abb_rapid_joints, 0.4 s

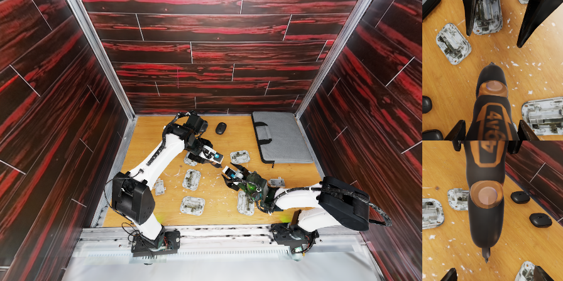R joints 55 82 21 46 20 -23, 260 -28 126, 79 55 -27, 61 -65 46, 66. L joints -30 96 89 -62 23 93, 297 63 195, 8 -49 -87, -79 51 -36, 42. Camera -109 90 862, 60 -5 -80, -7 -100 1
T_ROB_R: MoveAbsJ [54.6,82.2,20.8,45.9,19.9,-22.6], vmax, fine, tool0;
T_ROB_R: g_MoveTo 65.8;
T_ROB_L: MoveAbsJ [-29.9,95.8,88.8,-61.9,23.2,92.6], vmax, fine, tool0;
T_ROB_L: g_MoveTo 42.3;

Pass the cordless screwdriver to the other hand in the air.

T_ROB_R: g_MoveTo 66.2;
T_ROB_L: MoveAbsJ [-30.0,95.9,88.5,-61.2,23.9,91.8], vmax, fine, tool0;
T_ROB_L: g_MoveTo 0.0;
